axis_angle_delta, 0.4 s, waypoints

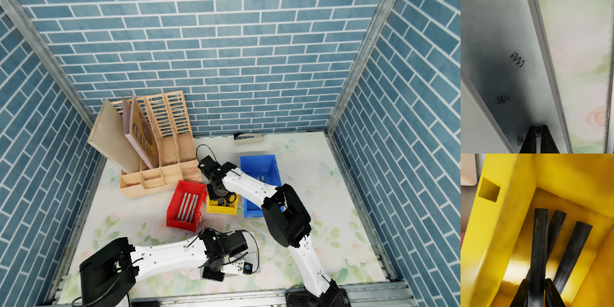R 390 -7 40, 25 6 -97, 20 -98 -1, 14. L 118 12 26, 1 -2 -100, -97 23 -1, 4. Camera -61 -36 888, 62 -2 -79, -6 -100 -2

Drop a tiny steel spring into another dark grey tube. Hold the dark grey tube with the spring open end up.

right position: -0.1 -0.1 -0.7; rotation: -0.72 0.69 0.00 0.6; gripper: 1.2
left gripper: 0.1
